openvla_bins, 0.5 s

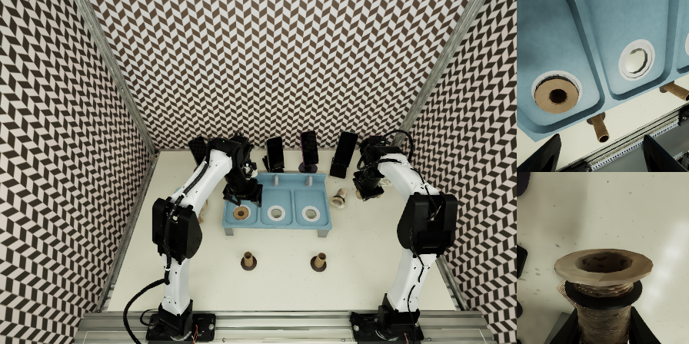R 387 81 939, 11 53 84, 23 81 -54, 37. L -31 104 843, 31 69 65, 90 0 -43, 73. Camera 892, -1 -63 -78

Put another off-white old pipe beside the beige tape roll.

79 133 101 131 64 91 55 140 125 118 108 135 99 199
